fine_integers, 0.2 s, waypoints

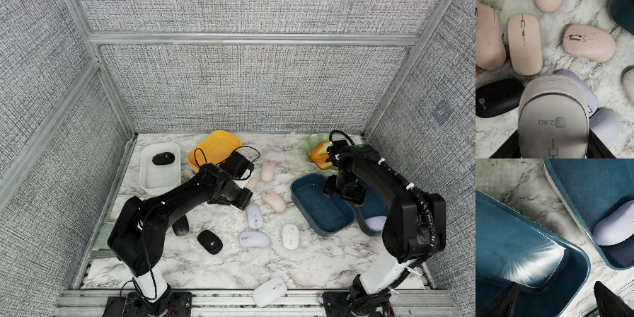R 308 -309 118, -1 -24 -97, -51 -84 21, 77. L 309 54 118, 26 -29 -92, -56 -82 11, 58. Camera -130 69 881, 63 -1 -77, 0 -100 1
30778,-30891,11782,28028,-7677,798,7712,30949,5438,11841,27684,-8168,4979,5839

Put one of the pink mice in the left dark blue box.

31336,-27044,10821,29008,-4632,11,7772,35882,6008,11601,28181,-4548,5448,3758
